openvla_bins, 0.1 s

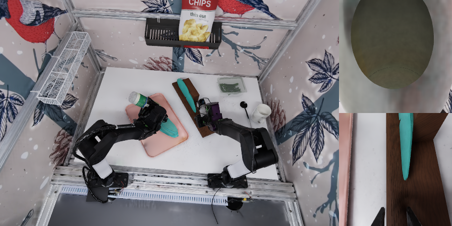R 169 28 1046, -34 -11 93, 92 -26 30, 25. L -127 -54 970, -30 -67 68, -60 69 41, 62. Camera 969, 2 -50 -87

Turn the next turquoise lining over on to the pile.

133 126 134 126 127 132 67 127 130 129 125 126 131 57
